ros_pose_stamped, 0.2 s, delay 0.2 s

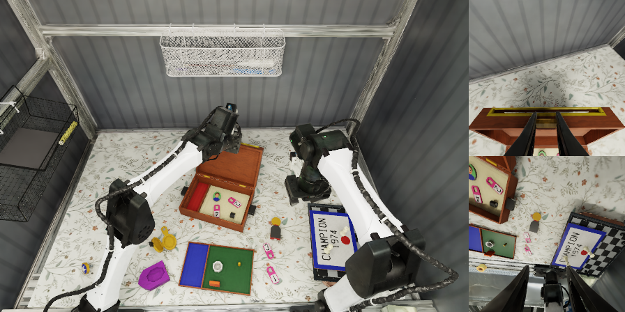R 263 -243 212, 4 0 -100, 13 -99 0, 57. L 519 -45 200, 72 -24 -65, -31 -95 0, 30. Camera -122 -49 882, 63 -1 -77, -2 -100 0
right_pose: {position: {x: 0.2631, y: -0.2428, z: 0.2115}, orientation: {x: -0.998, y: -0.067, z: -0.018, w: 0.001}}
right_gripper: {position: 0.0568}
left_pose: {position: {x: 0.5185, y: -0.0446, z: 0.1999}, orientation: {x: 0.896, y: -0.144, z: 0.414, w: 0.066}}
left_gripper: {position: 0.0299}

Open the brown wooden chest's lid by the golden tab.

right_gripper: {position: 0.0561}
left_pose: {position: {x: 0.5249, y: -0.0446, z: 0.1913}, orientation: {x: 0.898, y: -0.139, z: 0.411, w: 0.072}}
left_gripper: {position: 0.0264}
